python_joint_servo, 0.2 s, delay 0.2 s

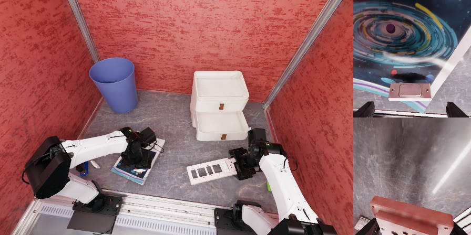R joints -2 63 48 -66 -13 69, 191 -274 127, 17 21 -96, -92 -31 -23, 70. L joints -40 84 51 -59 2 -44, 167 158 66, -5 0 -100, 7 -100 -1, 79. Camera -114 -32 821, 62 4 -78, 10 -99 2
right.servo_j([-0.033, 1.091, 0.839, -1.151, -0.225, 1.208])
right.gripper.move(0.070)
left.servo_j([-0.694, 1.473, 0.885, -1.022, 0.038, -0.769])
left.gripper.move(0.079)

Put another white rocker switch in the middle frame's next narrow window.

right.gripper.move(0.054)
left.servo_j([-0.692, 1.494, 0.831, -0.943, 0.035, -0.765])
